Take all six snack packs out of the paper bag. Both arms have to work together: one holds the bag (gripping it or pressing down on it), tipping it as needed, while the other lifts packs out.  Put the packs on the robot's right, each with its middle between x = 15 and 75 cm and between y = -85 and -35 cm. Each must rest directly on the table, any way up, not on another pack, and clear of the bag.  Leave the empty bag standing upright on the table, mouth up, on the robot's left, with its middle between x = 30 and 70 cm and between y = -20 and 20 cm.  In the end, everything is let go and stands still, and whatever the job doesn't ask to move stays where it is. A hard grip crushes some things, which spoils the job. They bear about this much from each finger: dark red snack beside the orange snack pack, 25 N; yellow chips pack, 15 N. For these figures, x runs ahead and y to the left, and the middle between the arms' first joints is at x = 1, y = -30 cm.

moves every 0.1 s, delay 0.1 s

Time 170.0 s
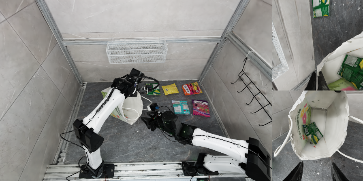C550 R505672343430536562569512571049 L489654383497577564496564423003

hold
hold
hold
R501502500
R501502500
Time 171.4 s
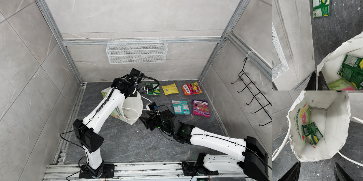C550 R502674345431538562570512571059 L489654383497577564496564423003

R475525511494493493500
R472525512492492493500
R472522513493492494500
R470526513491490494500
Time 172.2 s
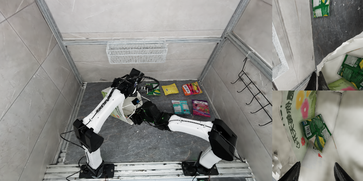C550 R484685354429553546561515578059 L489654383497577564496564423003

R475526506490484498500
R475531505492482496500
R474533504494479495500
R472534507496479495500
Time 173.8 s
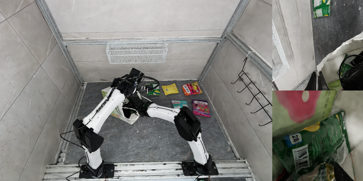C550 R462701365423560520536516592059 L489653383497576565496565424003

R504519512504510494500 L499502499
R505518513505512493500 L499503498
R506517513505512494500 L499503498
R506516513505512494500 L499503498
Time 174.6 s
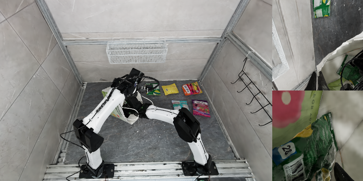C550 R463702369430562536549505587059 L489654383497576564497564423003

R504515502
R503514501
R503514501
R502512500
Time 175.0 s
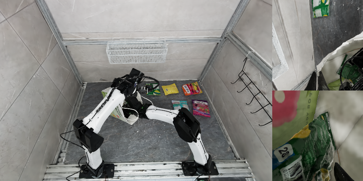C550 R463703369431562537550505586059 L489654383497577564497564423003

R501510500
R501509500
R501507500
R500503500
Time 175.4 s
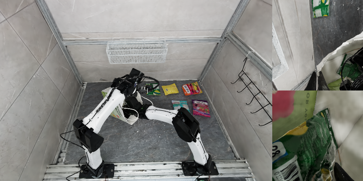C550 R463705369432563536550505586059 L489654383497577564497564423003

hold
hold
hold
R500499500500500500494
R499499500500500500494
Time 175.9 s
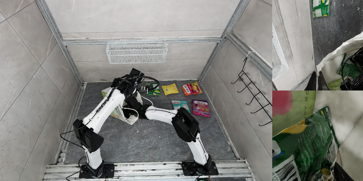C550 R463706369432564536550505586058 L489654383497577564497564423003

R500499500500500500488
R500499500500500500488
R500499500500500500488
R500499500500500500488
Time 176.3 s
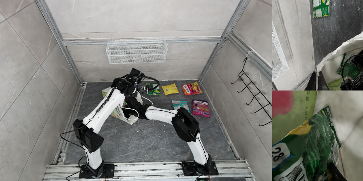C550 R463706369432564536551505586043 L489654383497577564496564423003

R500499500500500500488
R499499499500500500488
R499499499500500500488 L501497502
R499499499500499500488 L501497503
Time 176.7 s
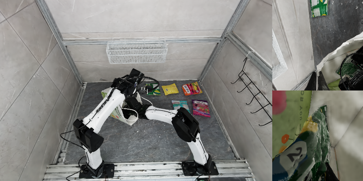C550 R464706370433564538552504586027 L488655382496578563496563422003

R499498499500499500488 L501497503
R499499498499499500488 L501497503
R499499498499499500488 L501497503
R499499498499499500489 L501497503
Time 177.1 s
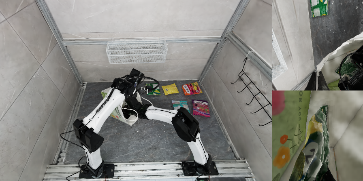C550 R464706370433564538552504585020 L488655382496578563496563422003

R499500498499499500489 L502497502
R499500498499499500494 L502497502
R500501498499499500494 L501498502
R500501498499499500494 L500498502
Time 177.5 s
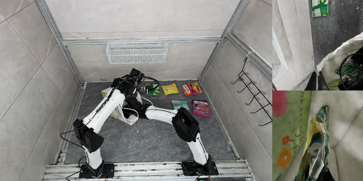C550 R464705370433564538552504585019 L489654383497577563496563423003

R500501498499499500504
R500501497
R499501497
R500501498
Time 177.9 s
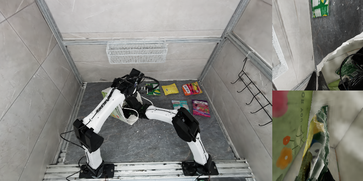C550 R464705370433564538552504585019 L489654383497577564496563423003

R500501498
R500501498
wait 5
R501499498501501501500
R503497498501502503500
R506492497503504506500
R509486495504507509500
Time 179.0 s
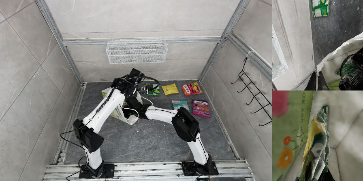C550 R464706370432563538552505586019 L489654383497577564496563423003

R511479495505509511500
R512474496506511513500
R511470497507512514500 L497499501
R512468497508513514500 L497500501
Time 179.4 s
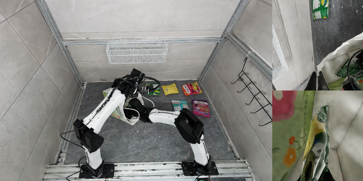C550 R467703368428555543555507583019 L490654382499577564496564423003

R513467499508514515500 L497500500
R515464501509514516500 L495501499
R519460500510514517500 L495502499499499503498
R523455498510514517500 L495502499499500503498
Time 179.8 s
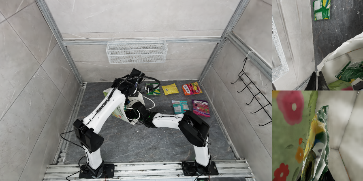C550 R470699365426546550560511579019 L491653383500576565497565424003

R527451495511514517500 L495502498499500503498
R531449496510516518500 L494501499499499503498
R535451496509516516500 L494502499
R538453495508515514500 L496502498
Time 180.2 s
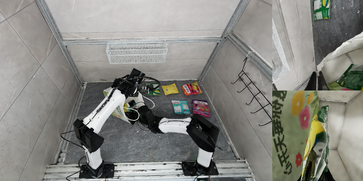C550 R476690360424534556563514576019 L490653383498576565496565424003

R540451494509514512500 L499504497
R541450492509512511500 L500505496
R534455496509511509500 L500506496497501500498
R534457496508510507500 L501507496497501500498
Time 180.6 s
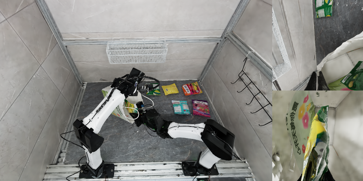C550 R486683354426528561566516573019 L489652384496575566496566425003

R535455493508509507500 L505507495497502499498
R536453491509509507500 L506507495497502498498
R538449489509508506500 L506506495497502498498
R538451488509508505500 L506506496497502498498
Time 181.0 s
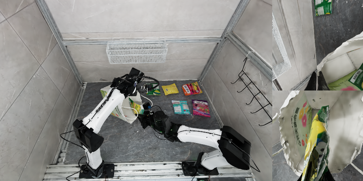C550 R495677350427528563568515572019 L488652384495575566496566425003

R539456488508508504500 L505505497
R540461486508507503500 L503504498
R540464485507507502500 L502502499
R539467485507507502500
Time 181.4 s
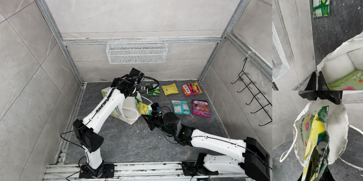C550 R504668343427525564568514572019 L489654383497577564495564423003

R539467484507507503500
R540468483506507503500
R539470484506507503500
R543474487506507501500
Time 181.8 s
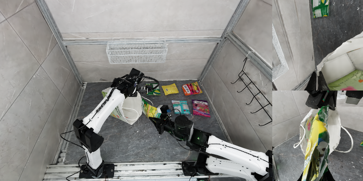C550 R514661335427525564568513572019 L489654383497577564496564423003

R546478490506508500500
R542482495506508499500
R543490503508507496500
R546498511509506493500
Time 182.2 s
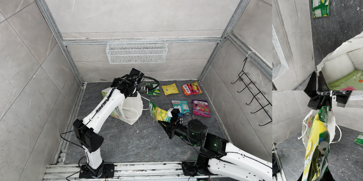C550 R525658329428526564568511572019 L489654383497577564496564423003

R542499513510505493500
R533505513511501489500 L494496501501498498498
R523509515513498485500 L488493502500496496498
R514510519514497482500 L477486503500493492498
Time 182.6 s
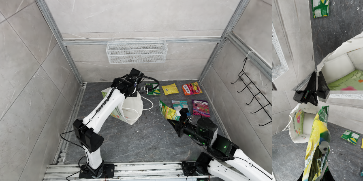C550 R539662333435531569573501569019 L489654383497577564496563423003

R509510522515498481500 L466478504499490488498
R504504519515498484500 L466476503500490488498
R505500521517498485500 L463474499500489487498
R508498524518500485500 L464475496500490485498
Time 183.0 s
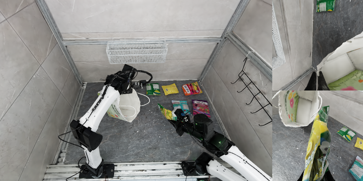C550 R541671337438542566567484572019 L479651386497578562510562422003

R508496525518501487500 L466476496500490485498
R507495526519501486500 L462477497500489484498
R508495529520502485500 L462479497500489483498
R509492529520503487500 L468483497500491484498
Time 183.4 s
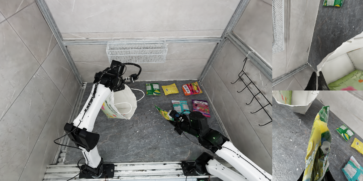C550 R541678340442550565558470575019 L467647387498579561528559424003

R511492532521503486500 L466485497501490483498
R511493533521503485500 L466486497501490482498
R510492532520504486500 L471486497501492484498
R511494532520504485500 L468490498501491484498
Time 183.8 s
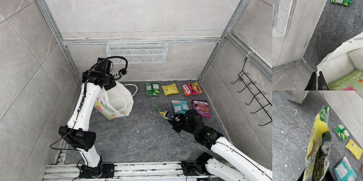C550 R542684345448554566549455575019 L454645389502580560546552428003

R511495534521504484500 L469494498500491483498
R511493532520504486500 L472494498501492484498
R511495533521504485500 L470497499501491484498
R512495535521503485500 L470499499501491483498
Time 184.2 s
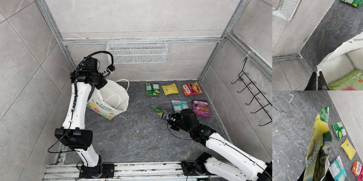C550 R544691350456558569537442573019 L441644389505580559562544435003

R511493534521504486500 L474498500502492485498
R511494534521504485500 L471499502502491484498
R511494535522504485500 L471501504502491483498
R511492534521504486500 L474502504502492484498
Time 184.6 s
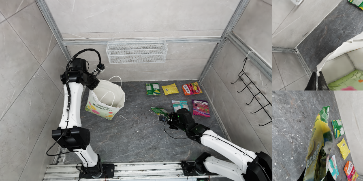C550 R545698355463559572524432569019 L430646389508580559575534443003

R511493534520504486500 L471508506501491484498
R511492535521503485500 L471515508501492483498
R510491534521503486500 L473517509500492484498
R512493533521504485500 L470521510500491484498
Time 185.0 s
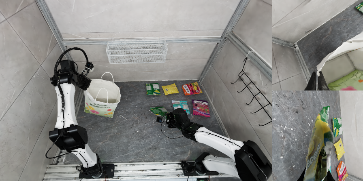C550 R546705361470560574510424565019 L418647389512578561585524454003

R512492534521504485500 L470521511500491484498
R512490534521504486500 L471520510501492484498
R511492533520505488500 L469521510501492484498
R512494533519505490500 L469523510501492483498
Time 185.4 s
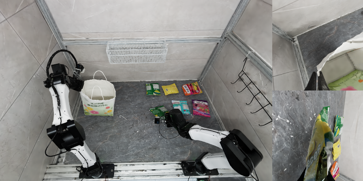C550 R547712366477559577494420559019 L406653391514577562593511465003

R512493530518506492500 L474521510501493485498
R511496529517506496500 L479522509501494487498
R510496527517506499500 L486520507501496489498
R509492526516506501500 L492515506501498491498
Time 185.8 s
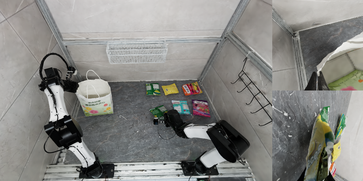C550 R548719371481558580485418556019 L396660392517576563597499474003

R509490523515506502500 L496513505502499494498
R507485521515506503500 L499512504502501495498
R507487519514506503500 L501512503502501496498
R508488516512506502500 L501508502502501497498
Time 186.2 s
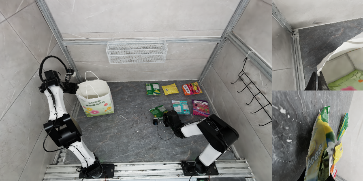C550 R548724374481555581485416553019 L394664393519576562597495477003

R509489513511506501500 L501508502502501498498
R510489510509506501500 L501505502503501498498
R511488509508506500500 L501505501503502498498
R511488508508506500500 L501504501503502498498
